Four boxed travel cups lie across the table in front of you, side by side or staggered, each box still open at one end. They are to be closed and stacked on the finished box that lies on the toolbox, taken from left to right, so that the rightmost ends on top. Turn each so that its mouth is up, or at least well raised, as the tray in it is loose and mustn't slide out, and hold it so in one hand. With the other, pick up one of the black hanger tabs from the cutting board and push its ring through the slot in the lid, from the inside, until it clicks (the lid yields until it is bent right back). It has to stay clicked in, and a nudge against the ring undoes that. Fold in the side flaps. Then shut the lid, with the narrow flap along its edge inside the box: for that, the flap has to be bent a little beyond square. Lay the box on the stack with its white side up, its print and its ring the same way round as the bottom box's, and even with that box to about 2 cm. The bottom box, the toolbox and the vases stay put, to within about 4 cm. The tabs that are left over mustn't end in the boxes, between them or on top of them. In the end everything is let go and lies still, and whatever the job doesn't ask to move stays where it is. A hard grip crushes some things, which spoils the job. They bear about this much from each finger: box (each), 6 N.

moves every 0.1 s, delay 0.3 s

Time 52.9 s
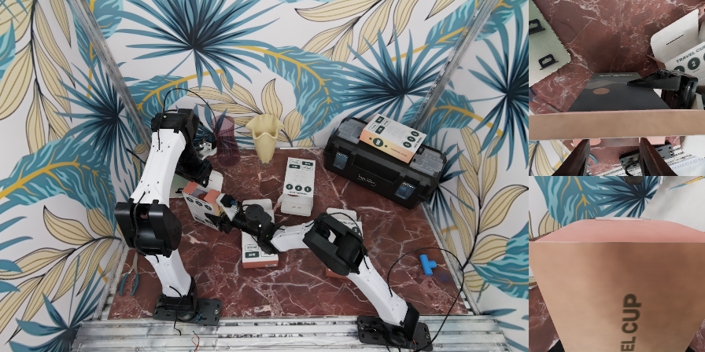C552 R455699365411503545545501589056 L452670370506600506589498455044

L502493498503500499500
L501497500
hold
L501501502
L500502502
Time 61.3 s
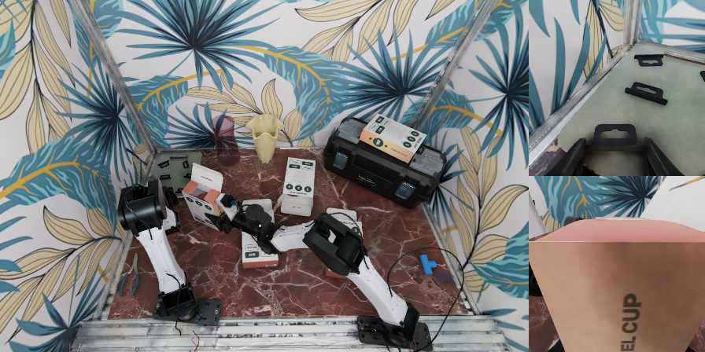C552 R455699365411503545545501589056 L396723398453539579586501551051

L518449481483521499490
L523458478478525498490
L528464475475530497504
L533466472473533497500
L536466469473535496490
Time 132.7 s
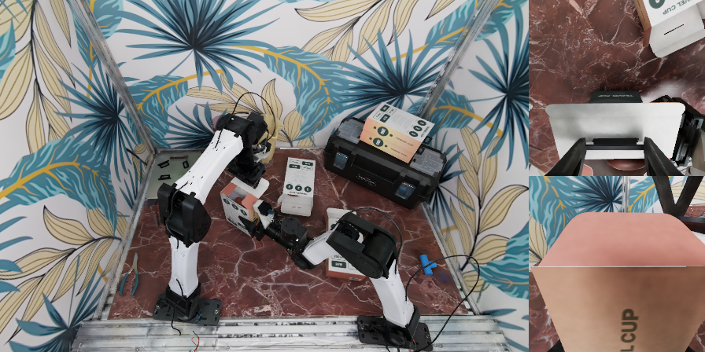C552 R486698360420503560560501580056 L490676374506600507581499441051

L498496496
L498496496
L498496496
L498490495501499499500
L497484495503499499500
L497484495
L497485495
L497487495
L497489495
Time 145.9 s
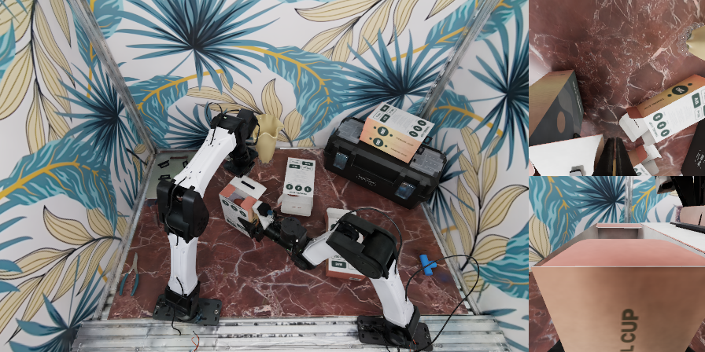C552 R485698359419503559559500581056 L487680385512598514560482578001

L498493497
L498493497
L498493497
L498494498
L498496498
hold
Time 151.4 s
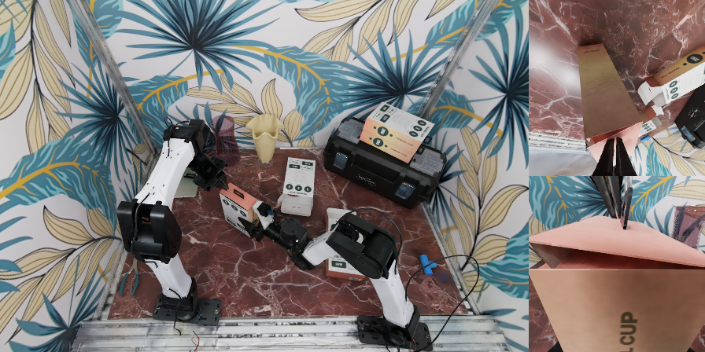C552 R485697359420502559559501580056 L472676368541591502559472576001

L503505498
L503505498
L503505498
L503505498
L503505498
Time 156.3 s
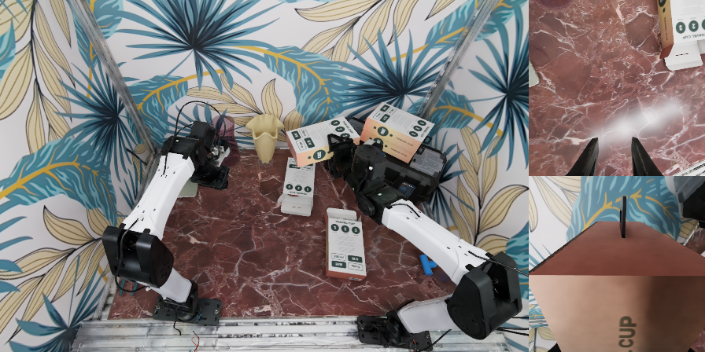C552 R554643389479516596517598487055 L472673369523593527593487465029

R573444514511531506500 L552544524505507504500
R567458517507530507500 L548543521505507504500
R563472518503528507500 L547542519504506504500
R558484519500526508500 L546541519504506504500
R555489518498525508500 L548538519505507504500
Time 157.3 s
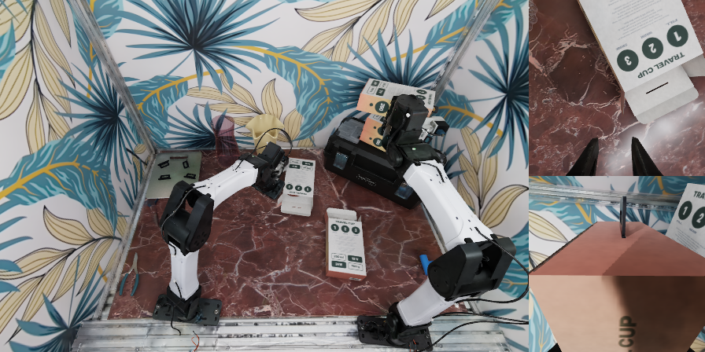C552 R603622405545514588498599485055 L513702382526592528580496440029

R519515512502507503500 L502509502501500503500
R512505509505504502500 L501509502
R508497506506503501500 L501509501
R504490505507502501500 L501509500
R503488505508502500500 L501508499
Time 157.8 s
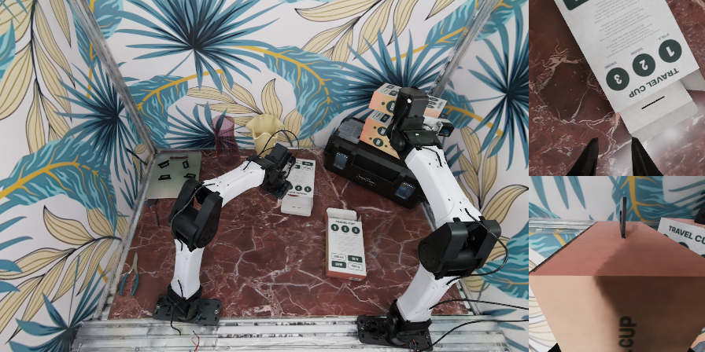C552 R615630410556525579490597477055 L517704385526592530579498438029

R503488505508502500500 L501504499
R503488505508502500500
R503490504506502500500
R503493503505502500500
R503495501503502500500
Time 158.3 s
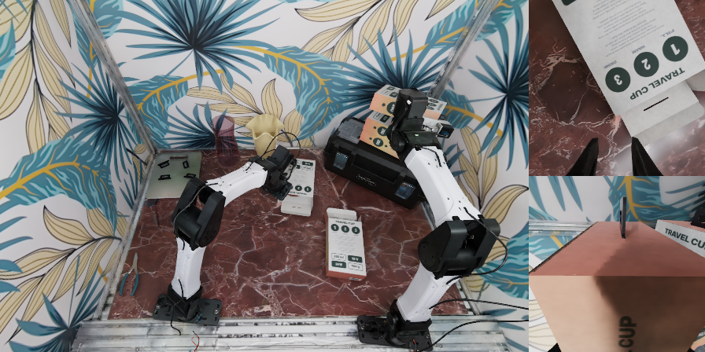C552 R616631411557524579489597478055 L518706385524592530579500438029

R502495500
R502496499
R501497499
hold
hold
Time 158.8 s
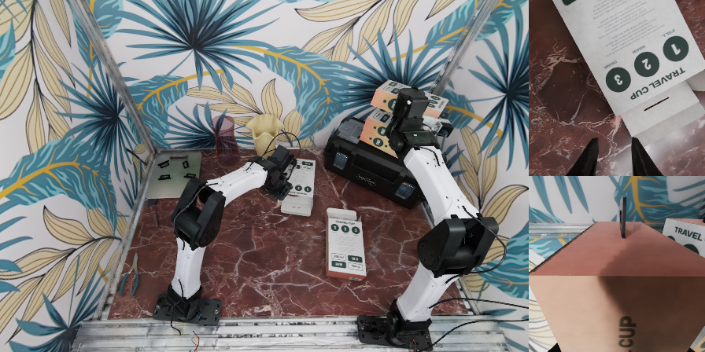C552 R616629412558520579489598483055 L518706385524592531579500438029

hold
hold
hold
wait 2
R499502500
R499502500
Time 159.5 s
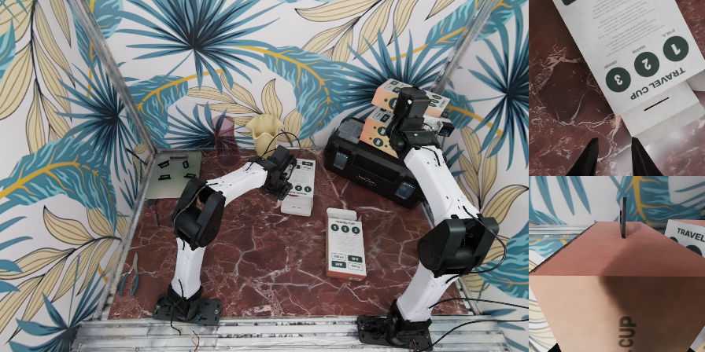C552 R617628412558520579489598484055 L518706385524592531579500438029

R503507504498499502500
R507511508496499503500
R510515512495498504500
R510519513494497505500
R506519511494497505500
R502517509494497505500
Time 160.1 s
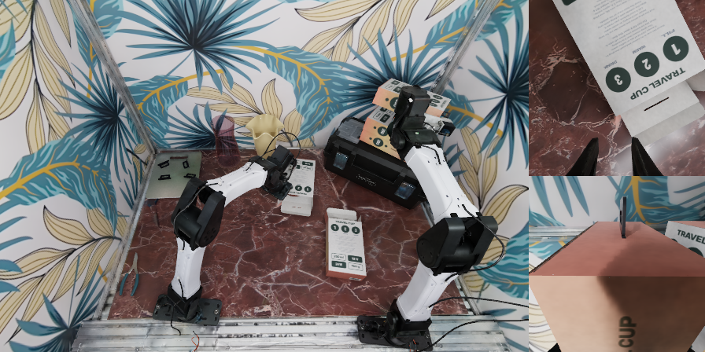C552 R619629413559521578487598483055 L518706385524592531579500438029

R499514507494497504500
R498512505495497504500
R499513503495497504500
R500513502495498504500
R499511502496498503500
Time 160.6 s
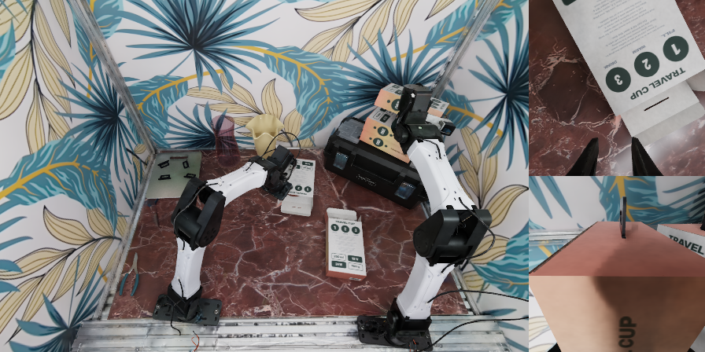C552 R622634417557529577483596477055 L518706385524592531579500438029

R498508502497498502500
R497505501498498502500
R498503501
R498502501
R498502501
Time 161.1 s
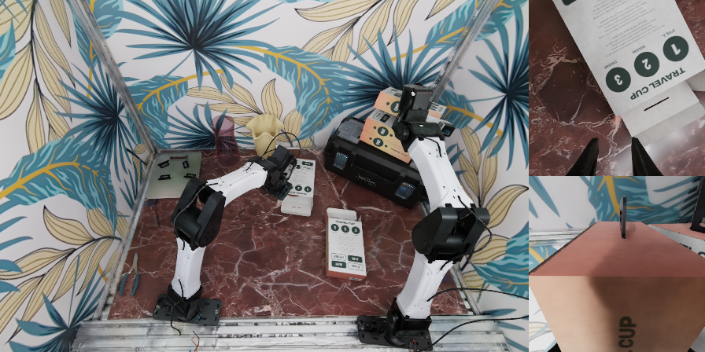C552 R623637417556534576480594473055 L518706385524592531579500438029

R499502501
R499502501
hold
hold
hold
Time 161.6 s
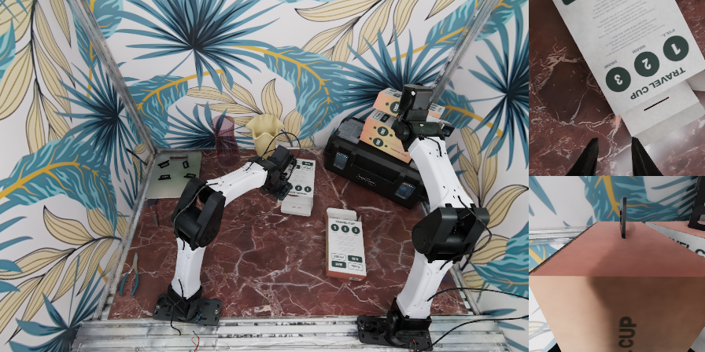C552 R622638417554535576479594472055 L518706385524592531579500438029

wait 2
R500500500500500500534 L501503501497501502500
R500500500500500500534 L502506502494502505500
R500500500500500499519 L502512502493503506500
L499520498492503507500
L495527493493503506500
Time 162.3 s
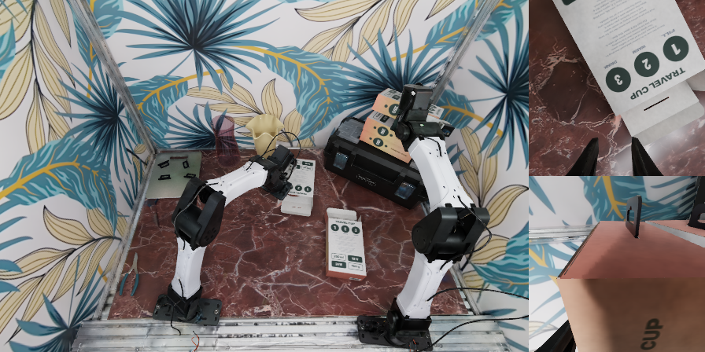C552 R622638418554535576479594472079 L518706385524592530579500438029

L495529494495502504500
R503501502 L496528495497502502500
R506501505 L497529496
R508500508 L498529497
R510500511 L499526498
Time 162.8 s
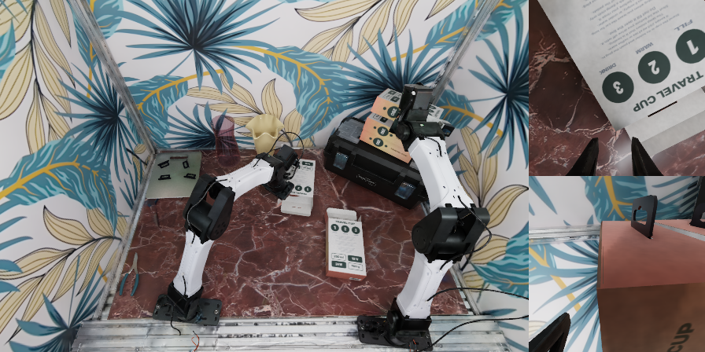C552 R622637418554535577479594473089 L519712386519595524578500437029

R506503508 L499519499
R502506504496499500500 L499513499
R491508492494499501500 L499509499
R483507483494498503500 L498509497
R476508473492499504500 L497509496
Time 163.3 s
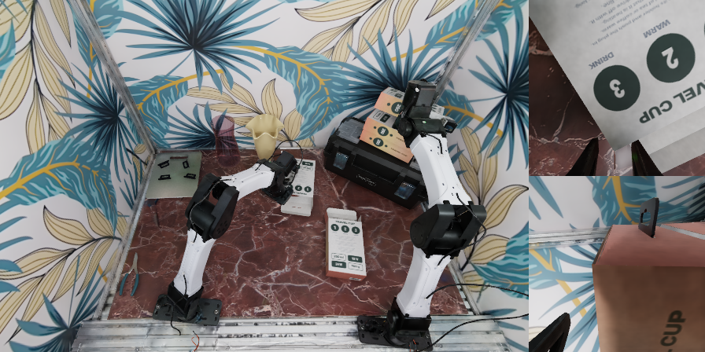C552 R625636421555532577479595475089 L519718386518596523577500437029

R470504464492499505500 L497508496
R472501465495500504500 L498505498499501500476
R480504467498501502500 L500502499500500500476
R487512472500502500500 L500501500500500500489
R490516477501502498500
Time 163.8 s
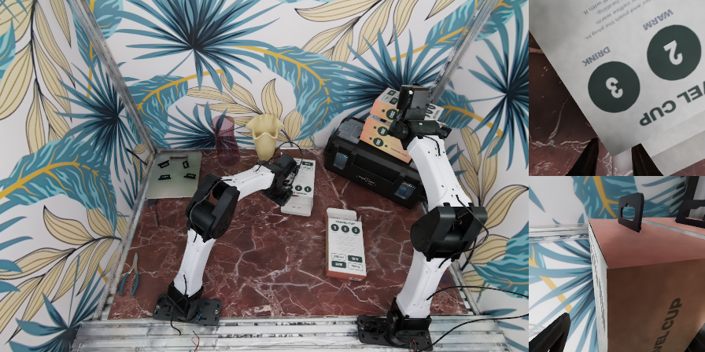C552 R619640416553540575476592468089 L519720385519596522577500436023

R482506475504502498500
R475496469506502497500
R472488465507502497500
R474485463507502497500
R486488473506503498500
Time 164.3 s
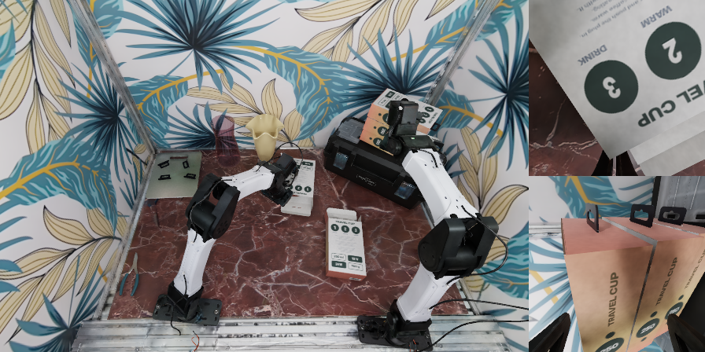C552 R613647407553542574477591465089 L519721385519596522576500435002

R495495483503504499500
R501500491501503499500
R501503493
R499504494
R499504493
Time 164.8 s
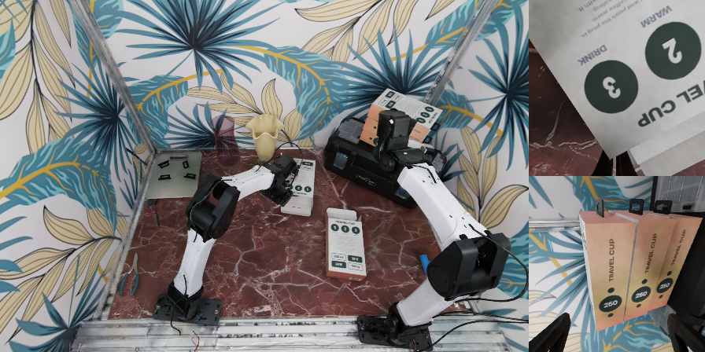C552 R605642398554534577480594473089 L519721385519596522576500435002

R499503494
R499501495
R499500496
R500501497
R500502498
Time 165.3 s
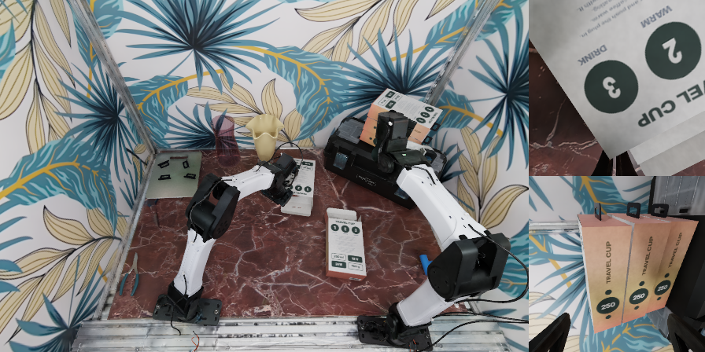C552 R605643398555534577480594473089 L519721385519596522576500435002

R500503499
R500503500
R500502500
hold
hold
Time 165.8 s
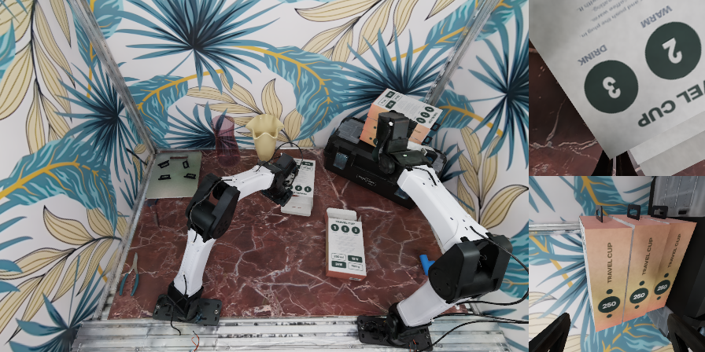C552 R605643397555534576480594473089 L519721385519596522576500435002

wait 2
L495497494
L491494489
L485493483
L481488478
L478480476
L476476475504500497500
L474477474505500496500
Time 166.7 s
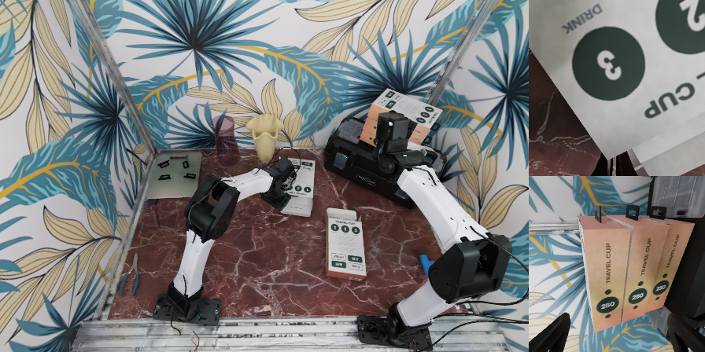C552 R605643397555534576480594472089 L516724381517597519576500435002

L474479475506500496500
L474481476506500495500
L474483476506500495500
L474483477506500496500
L475484476505501496500
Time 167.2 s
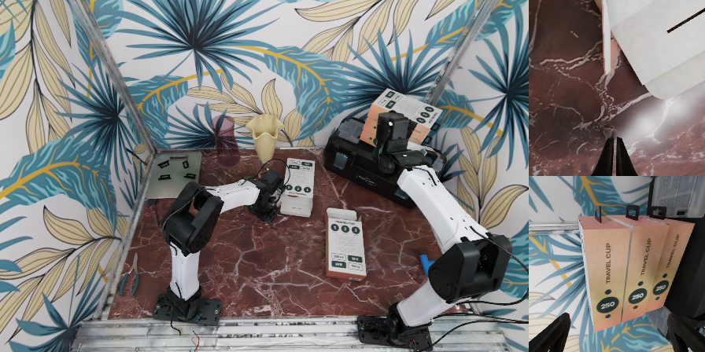C552 R605643397555534576480594472089 L504723367515597517576500436002

L478486479505501496500
L480489480505501496500
L483491483504501496500
L485492484504501496500
L491491493504501496500
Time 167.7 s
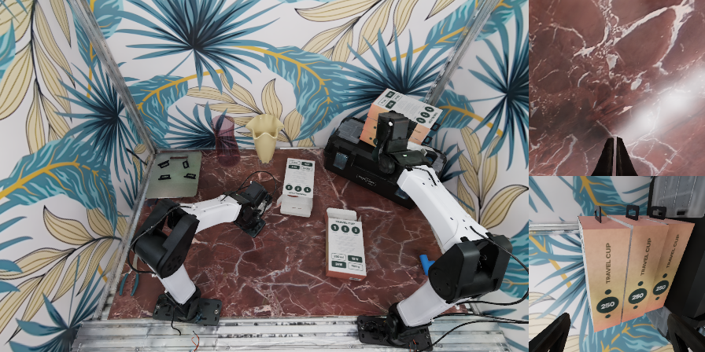C552 R605643397555534576480594472089 L492721354516597519577500436002

L497491499504501497500
L502490504504501497531
L502491504503501497531
L502491503503501497517
L502491503503501497500
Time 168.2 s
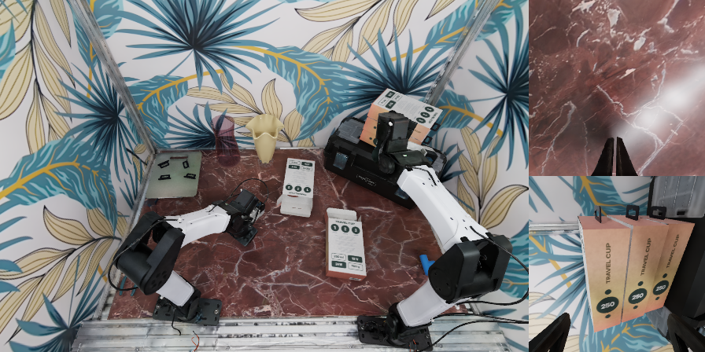C552 R605643397555534576480594472089 L487722348516597520577500436009

L501491503503500497500
L501494502
L500485501
L500476499
L500463499499501501500
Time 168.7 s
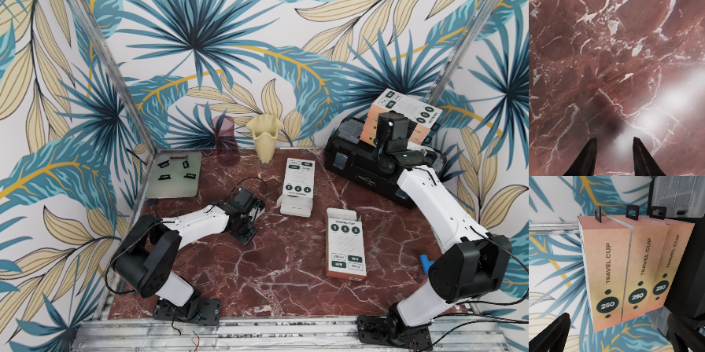C552 R605643397555534576480594472089 L487720349519596522576500435032

L501453501
L503462499499506503500
L502475493497511505500
L506489489494521509500
L510495488494529511500
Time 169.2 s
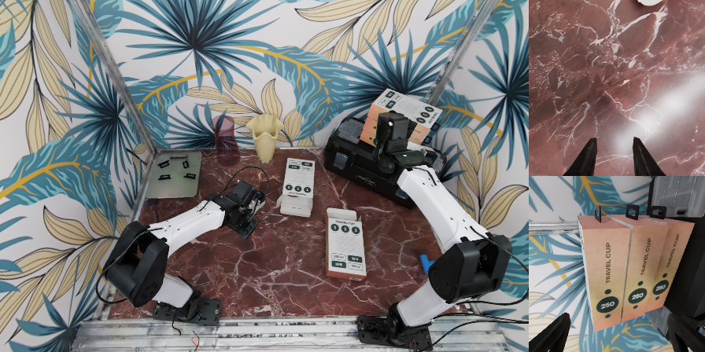C552 R605643397555534576480594472089 L488708351521595525576500435032

L518497489493540513500
L521498487493548515500
L523497487493555516500
L523496485492559517500
L522499484494561518500
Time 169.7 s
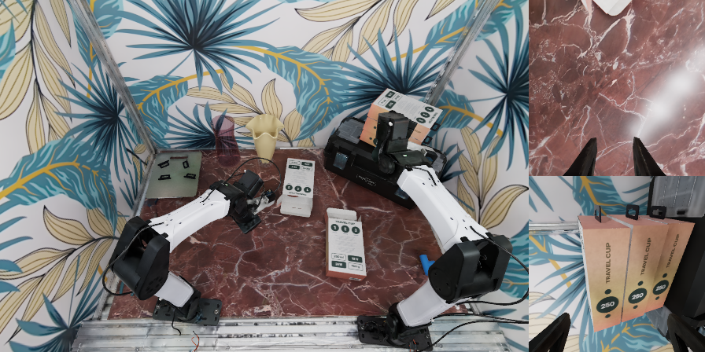C552 R605643397555534576480594472089 L492702350518597516554504416032

L520501484496561518500
L516506484500562518500
L513508487504562518500
L513510490507562517500
L515510494509562516500
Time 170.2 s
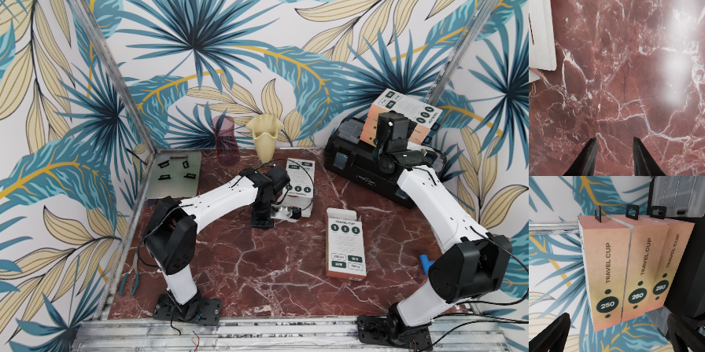C552 R605643397555534576480594472089 L505701348508600504485505401032

L516509497510560514500
L519509500510558513500
L517508501510551511500
L515509500508545511500
L511509500506535510500
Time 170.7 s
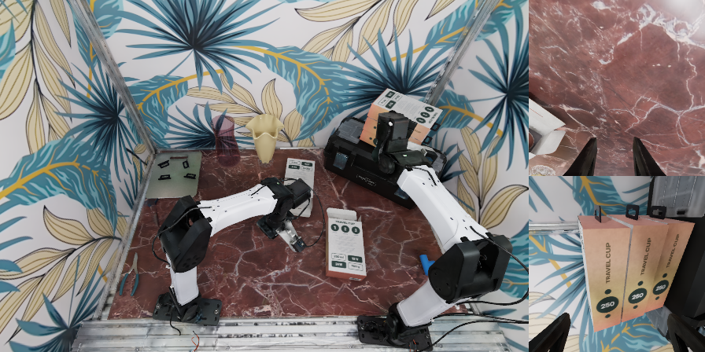C552 R605643397555534576480594472089 L511703344498599512421506440032

L506511499505528510500
L502511498503518508500
L499511497501511507500
L497509497500506506500
L497509496499503506500
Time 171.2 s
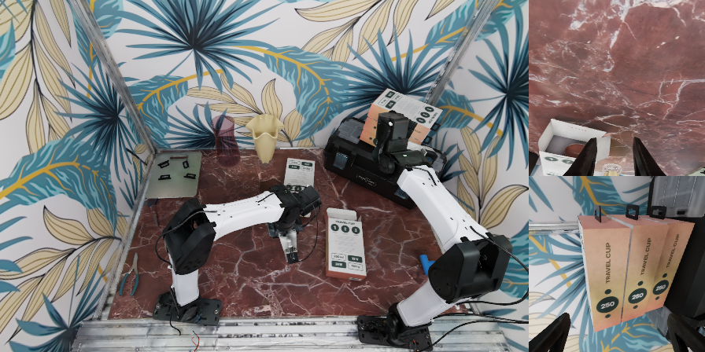C552 R605643397555534576480594472089 L518704345501597523402505483032

L496509495499502505500
L496509495499501505500
L496508495499501505500
L497506497499501504500
L497503498499500503500
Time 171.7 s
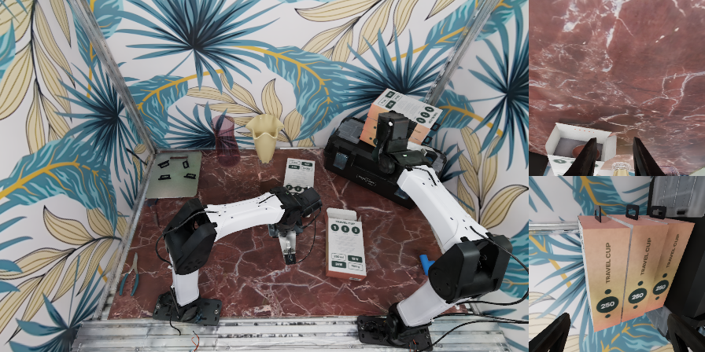C552 R605643397555534576480594472089 L518704345500597525401503490032

L497500499
L498499499
hold
hold
L501498500
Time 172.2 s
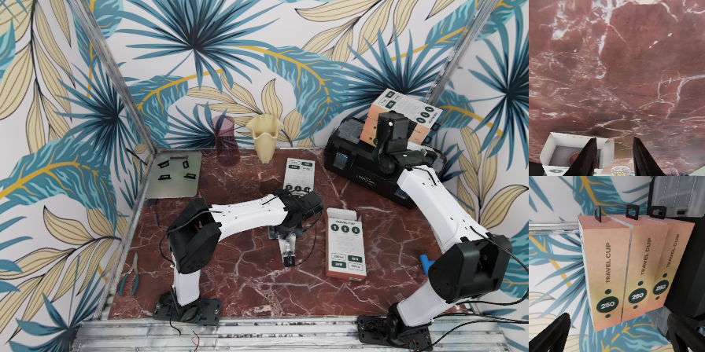C552 R605643397555534576480594472089 L517706344497597524400499491032

L501498501
L502499501
L502498501
L502498501
L502498501
L502497511500498499511
L502496522501496499511
L502495539501492499506
L498497551501489500500
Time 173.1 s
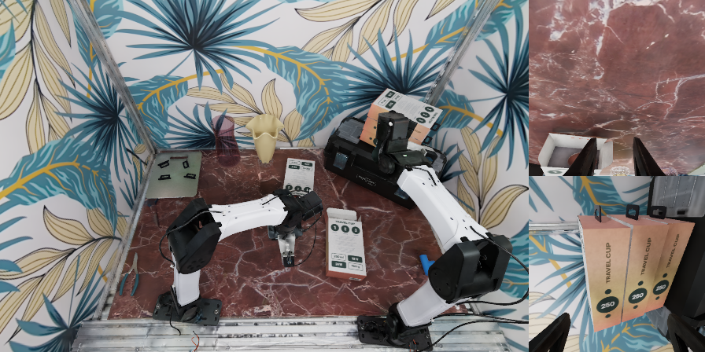C552 R605643397555534576480594472089 L517706344496597524400498491034

L496499557501489501500
L495501555500490502500
L495503551500491503500
L495505549500491503500
L494506541500492503500
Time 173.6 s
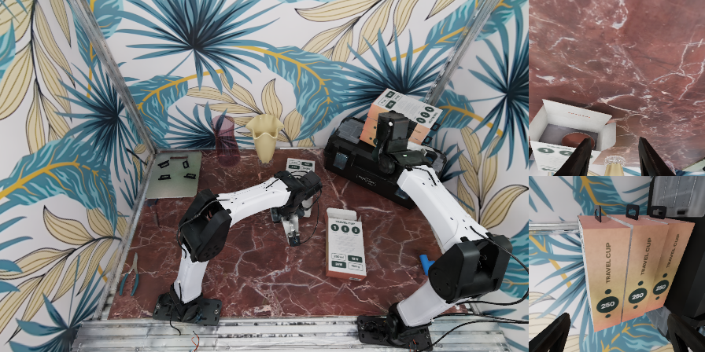C552 R605643397555534576480594472089 L519704361496597525402501479042

L493506535499492503500
L492505520499495502500
L493503510499497502500
L492503501
L494503501
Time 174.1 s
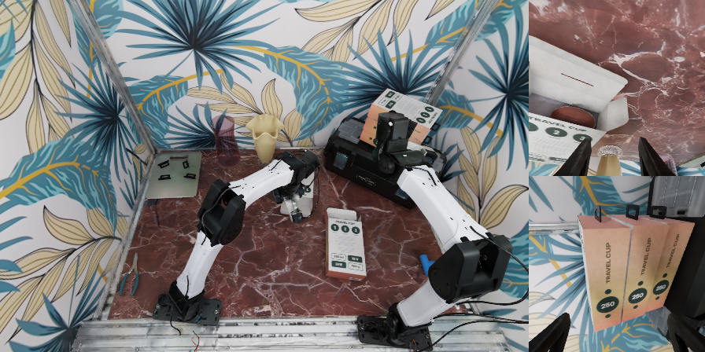C552 R605643397555534576480594472089 L520705379492596526405501468042

L496502502
L496502502
L496502502
L497502502
L498502502
L499502501
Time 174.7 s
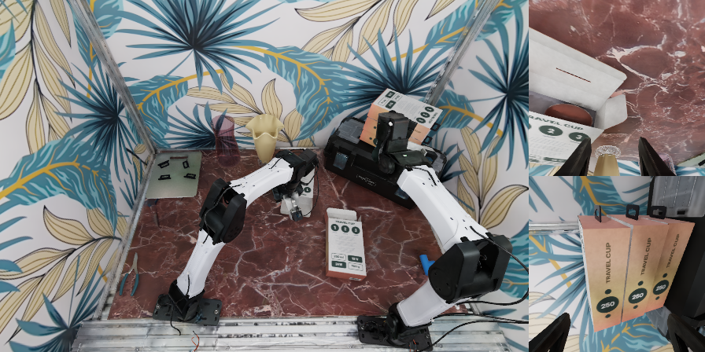C552 R605643397555534576480594472089 L519706380490596525406499467042

hold
hold
hold
hold
L497508501500500500495
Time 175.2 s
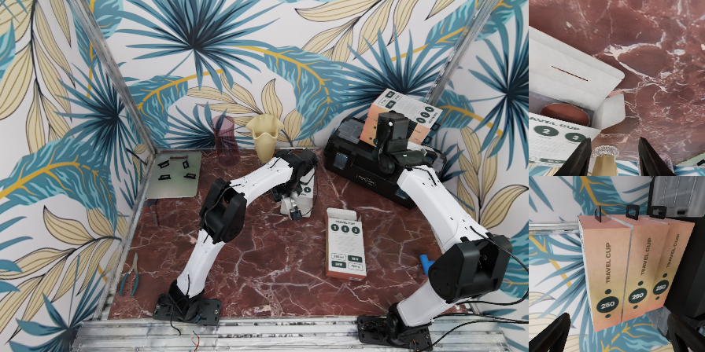C552 R605643397555534576480594472089 L518706380490596525406499466042

L494515503500499500495
L494523503
L496526503
L503523503
L508521503
L512517504502501498478
L515515504501501499478
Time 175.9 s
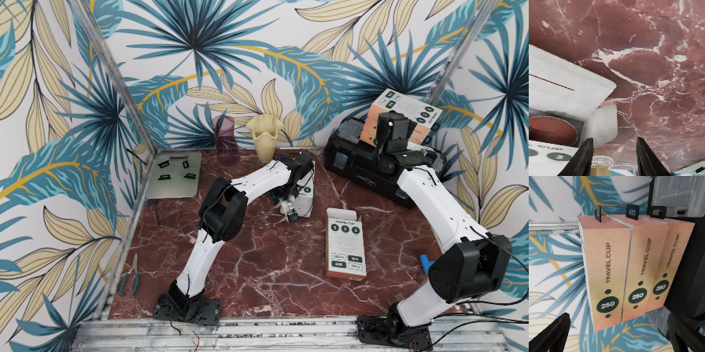C552 R605643397555534576480594472089 L515712381488596523407497464038

L516513502501501499488
L518509504
L516503502
L514499501502500497500
L511498500502500497500
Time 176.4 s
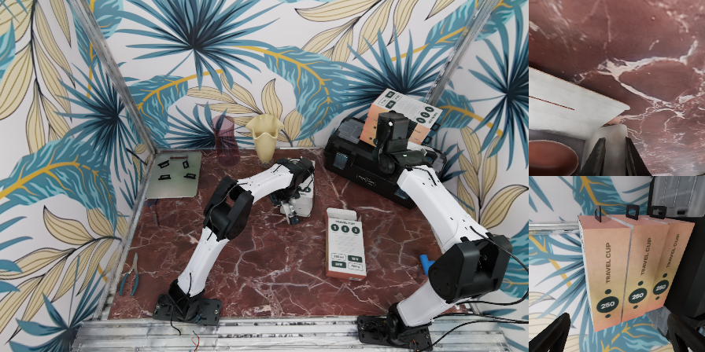C552 R605643397555534576480594472089 L517719382487596523407496464017

L510498500502501497500
L510498500502501497500
L510498500502501497500
L509498500502501498488
L507498500501500498488
